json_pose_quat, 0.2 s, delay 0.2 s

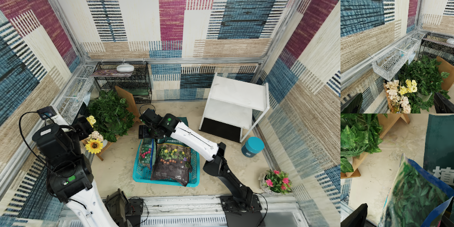R 309 177 219, 34 44 -83, 20 -90 -40, 80. L 210 428 475, 83 52 -21, 53 -85 0, 94. Camera -98 60 895, 63 -1 -78, -3 -100 -1
{"right": {"position": [0.309, 0.177, 0.219], "rotation": [0.219, -0.955, -0.062, -0.192], "gripper": 0.080}, "left": {"position": [0.210, 0.428, 0.475], "rotation": [0.174, -0.748, -0.213, -0.604], "gripper": 0.094}}

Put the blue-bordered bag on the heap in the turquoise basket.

{"right": {"position": [0.256, 0.112, 0.322], "rotation": [0.232, -0.945, -0.046, -0.227]}, "left": {"rotation": [0.174, -0.748, -0.212, -0.604]}}
